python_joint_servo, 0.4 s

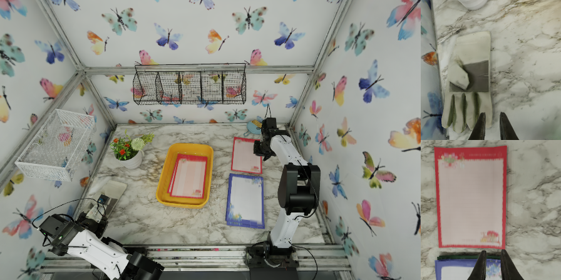R joints -1 107 86 -48 1 7, 430 -315 128, 36 -2 -93, -14 -99 -4, 19. L joints 66 31 27 -63 33 82, 129 376 115, 64 7 -77, -28 -90 -32, 19. Camera -120 -65 901, 63 0 -77, -1 -100 -1
right.servo_j([-0.014, 1.868, 1.505, -0.846, 0.023, 0.118])
right.gripper.move(0.019)
left.servo_j([1.152, 0.549, 0.479, -1.108, 0.581, 1.436])
left.gripper.move(0.019)

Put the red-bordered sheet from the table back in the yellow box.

right.servo_j([-0.013, 2.042, 1.616, -0.786, 0.023, 0.118])
right.gripper.move(0.092)
left.gripper.move(0.020)
